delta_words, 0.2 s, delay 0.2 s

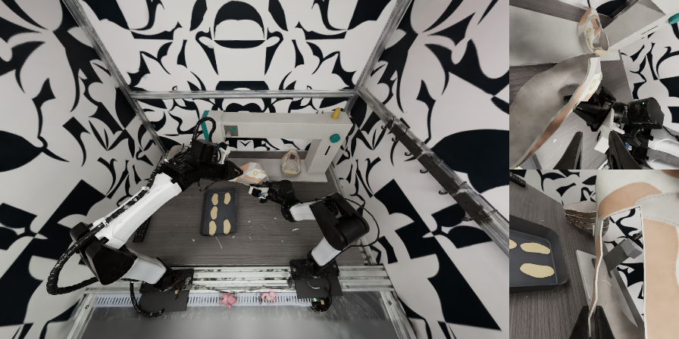R -9 657 417, -85 16 50, 29 -64 71, 5. L -65 513 391, 68 62 40, 73 -64 -25, 24. Camera 802, 0 78 62, 100 -1 0

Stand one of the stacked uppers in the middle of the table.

R right 5 down 5 near 13 tipnear 16 cw 5 tipleft 3 close 5 L left 24 down 59 near 36 tipnear 9 ccw 4 tipleft 13 open 8
